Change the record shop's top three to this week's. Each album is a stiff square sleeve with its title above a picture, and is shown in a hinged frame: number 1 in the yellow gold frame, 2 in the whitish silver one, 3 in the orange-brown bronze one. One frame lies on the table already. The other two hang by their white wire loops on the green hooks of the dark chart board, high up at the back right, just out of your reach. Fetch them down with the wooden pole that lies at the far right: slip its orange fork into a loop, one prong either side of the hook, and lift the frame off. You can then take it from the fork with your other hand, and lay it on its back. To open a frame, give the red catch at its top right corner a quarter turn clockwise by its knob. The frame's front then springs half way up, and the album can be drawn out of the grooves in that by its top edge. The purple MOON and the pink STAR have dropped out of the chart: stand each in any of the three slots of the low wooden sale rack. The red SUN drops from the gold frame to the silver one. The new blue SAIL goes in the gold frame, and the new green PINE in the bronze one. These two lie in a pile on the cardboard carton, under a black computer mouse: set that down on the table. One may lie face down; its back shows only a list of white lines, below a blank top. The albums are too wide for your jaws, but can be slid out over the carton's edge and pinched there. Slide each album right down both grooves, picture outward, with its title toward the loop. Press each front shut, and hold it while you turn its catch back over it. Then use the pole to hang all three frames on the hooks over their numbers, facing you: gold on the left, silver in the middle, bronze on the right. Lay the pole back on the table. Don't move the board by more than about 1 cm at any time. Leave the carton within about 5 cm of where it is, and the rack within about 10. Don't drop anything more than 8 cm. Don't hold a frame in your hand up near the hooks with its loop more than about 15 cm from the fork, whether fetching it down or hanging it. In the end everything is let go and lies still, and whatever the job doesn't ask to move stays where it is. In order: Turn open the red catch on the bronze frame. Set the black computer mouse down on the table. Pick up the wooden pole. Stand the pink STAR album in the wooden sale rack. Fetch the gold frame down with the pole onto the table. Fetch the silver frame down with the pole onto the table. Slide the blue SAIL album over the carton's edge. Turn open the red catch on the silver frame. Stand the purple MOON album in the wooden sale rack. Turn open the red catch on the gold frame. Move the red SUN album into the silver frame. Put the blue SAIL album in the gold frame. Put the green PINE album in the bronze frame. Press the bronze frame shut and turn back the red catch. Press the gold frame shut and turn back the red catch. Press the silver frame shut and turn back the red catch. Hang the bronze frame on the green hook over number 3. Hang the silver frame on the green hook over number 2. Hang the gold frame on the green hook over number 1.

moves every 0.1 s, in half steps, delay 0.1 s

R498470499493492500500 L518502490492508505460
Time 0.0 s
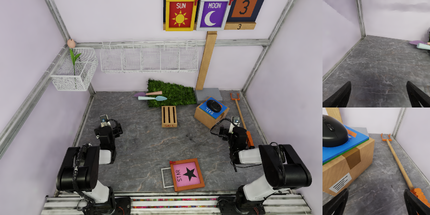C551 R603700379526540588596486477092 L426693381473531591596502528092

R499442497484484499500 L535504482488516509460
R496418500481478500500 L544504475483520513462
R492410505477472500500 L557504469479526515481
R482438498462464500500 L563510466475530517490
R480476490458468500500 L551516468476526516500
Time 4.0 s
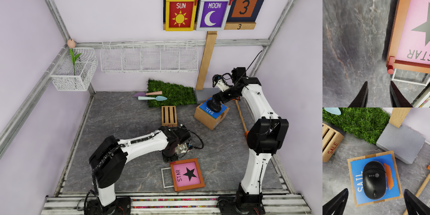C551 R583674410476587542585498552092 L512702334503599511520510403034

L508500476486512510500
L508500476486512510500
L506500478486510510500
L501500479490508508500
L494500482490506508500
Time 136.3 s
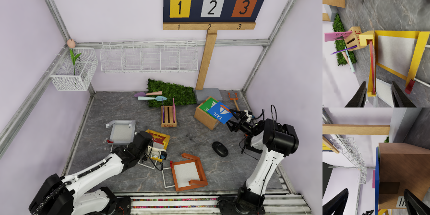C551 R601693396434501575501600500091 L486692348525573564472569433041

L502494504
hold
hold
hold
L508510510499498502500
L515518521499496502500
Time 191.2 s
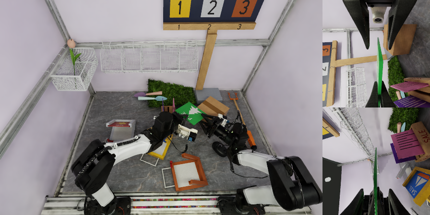C551 R553665371431499572482597484040 L534663371570525567480597485003

R550512430493494493500
R540524440488494493500
R531538446478496482500
R524554449467498470500
R524560449459502463500 L483498475497506505497
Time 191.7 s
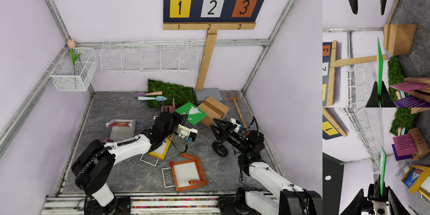C551 R564662361432501574486598485040 L534663371570525567480597484003

R527558453459504460500 L464494452494514513497
R517562461461502469500 L460494447494514513497
R518572464459504472500 L454488434495518516497
R517568461460504470500 L453498424493522519497
R520552463465506469500 L448512416490526524497
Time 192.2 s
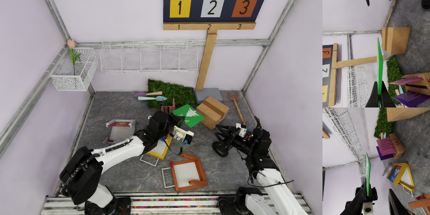C551 R567667355436526572504595469040 L529660364572530562475595483003

R521540462471508468500 L446518408488528528497
R519542458471508468500 L449520405487530529497
R519544458469508467500 L452528402487530529497
R516542456469508467500 L453534401485530531497
R516540456468508464500 L453538398484532533497
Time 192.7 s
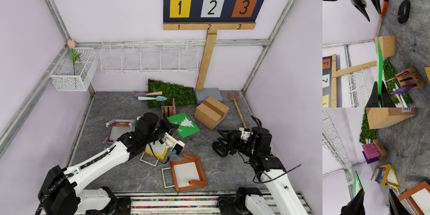C551 R570671350446547570518587455040 L520657350577541550462591483003

R516538456472508466500 L456538400484530533497
R517538454470510465500 L460534398485532531497
R518538455470512465500 L464526395487534529497
R517534457472512466500 L471516399487532525497
R522526469478512475500 L476516398487532525497
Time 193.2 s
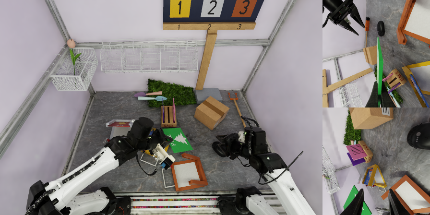C551 R570675344457565563533576443040 L512661334575557534445582483003

R524522477484512483500 L477522404488530523497
R522516483489510491500 L480524415489528521497
R516512486491508495500 L486526428491524518497
R510510487493506496500 L492522441493520515497
R508508486493504496500 L496520450495518511497
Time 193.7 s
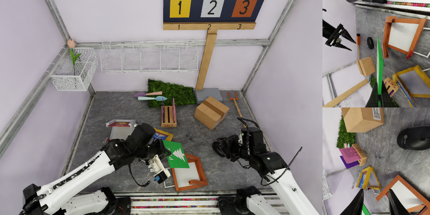C551 R571677342465571561536570439040 L510664320571568519434574486003

R506506490495502497500 L496514465497512508497
R504504493 L497516475500510507497
L501520479500508507497
L501524484500506507497
L503528488499504506497
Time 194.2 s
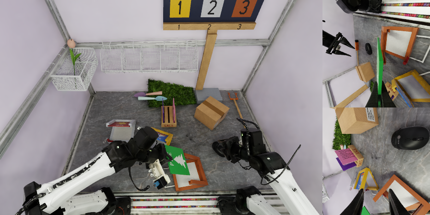C551 R572679340467574559536567435040 L511665316571570514431572489003

L504530490500504504497
L504530490
L501524491
L500516493
L500514493
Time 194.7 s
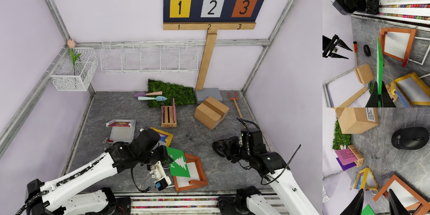C551 R572678340467574559536567435040 L512668315570571513430571489003

L498514492
L496514491
L495514492
L495512492
L498506496
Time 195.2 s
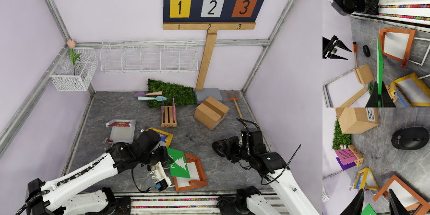C551 R572678340467574559536567436040 L512669315569571512430570490003

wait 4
L501502498499502502497
L505510496498502503497
L505510496
L505514496497502505497
L506520499496502507497
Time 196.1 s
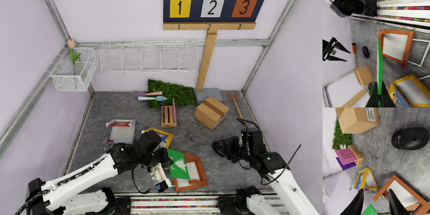C551 R572678340467574559537567436040 L512670313569571511429570491003

L506518499496502507497
L504514500497502505497
L503508499
L502504501
L502506501
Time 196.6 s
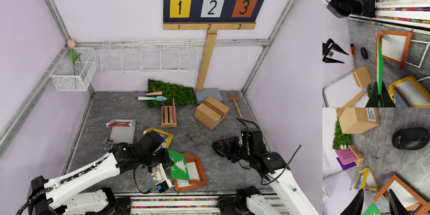C551 R572678340467574559536568436040 L513672313568573510428568490003

L502504501
hold
hold
hold
hold
hold
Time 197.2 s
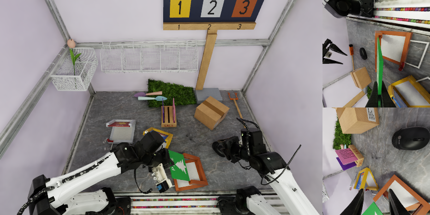C551 R572678340467574559536568436040 L513673313567574509427568490003

L501504498499500502497
L503510499497500505497
L503516502496500507497
L503518502496500507497
L503510499
L504506500
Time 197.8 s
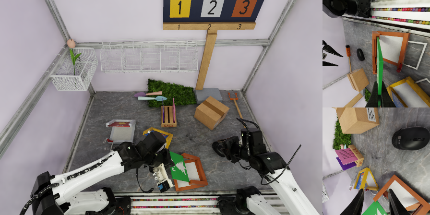C551 R572678340467574559536568436040 L513676314564576508425565489003

L507506500
L513508498503500495497
L517506499505498491497
L513508498504498493497
L506504501503496495497
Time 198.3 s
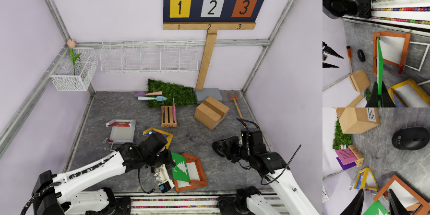C551 R572678340467574559536568436040 L515677313565575508425566490003

L503500502
hold
hold
hold
hold
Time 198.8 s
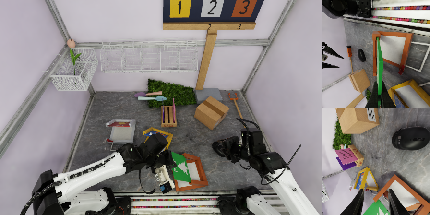C551 R572678340467574559536568436040 L516677313566575509426567491003

hold
hold
hold
hold
hold
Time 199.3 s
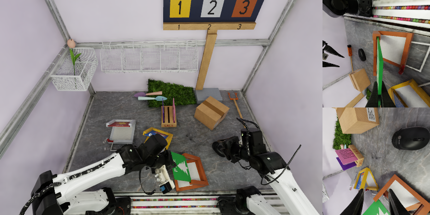C551 R572678340467574559536568436040 L516677314567574510427567490003

L501504498500502496497
L501508498503502492497
L507514497503502492497
L513516498503502492497
L519520500
L522520502
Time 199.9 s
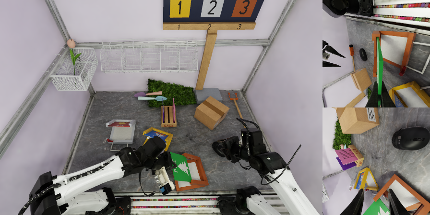C551 R572678340467574559536568436040 L516679313570571511429570491003

L526524504
L527528505
L527532505
L529532506
L531536507
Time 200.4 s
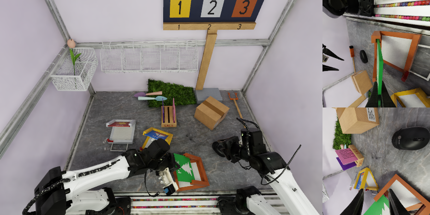C551 R572678340467574559536568436040 L521683314571570511430571492003

L534538507
L534540507
L534542507
L531540507
L528538508
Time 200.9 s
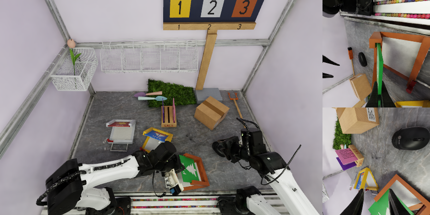C551 R572678340467574559536568436040 L527690315571570510431572492003

L519530507
L516528505
L514528504
L514528504
L510526504
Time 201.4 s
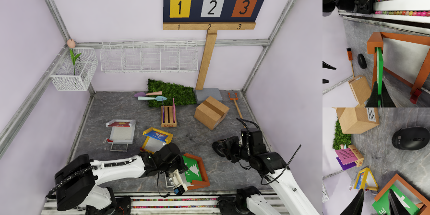C551 R572678340467574559536568436040 L531694315571569511431572492003

L508526503
L508528503
L510530504
L505526503
L502522501
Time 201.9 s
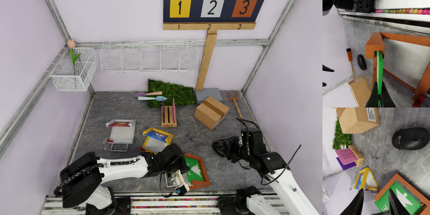C551 R572678340467574559536568436040 L534696316572569511432573492003

L497518501
L497518501497500505497
L497518501
L497518501
L496516500
L496512500
